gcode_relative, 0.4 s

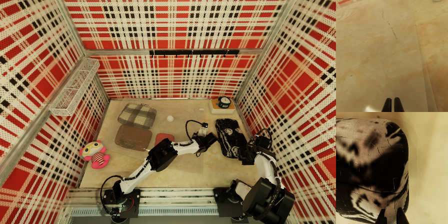R 208 -389 70, 40 2 -92, -92 -2 -40, 9. L 383 -166 37, 83 -6 -55, -20 -96 -19, 4. Camera -119 54 892, 63 -1 -77, -1 -100 0

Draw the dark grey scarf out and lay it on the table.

T1 G91 G1 X0.9 Y-0.1 Z1.9 A0.2 B-0.5 C0.6 S0.0
T2 G91 G1 X0.0 Y0.0 Z0.0 A-0.1 B0.1 C0.0 S0.0
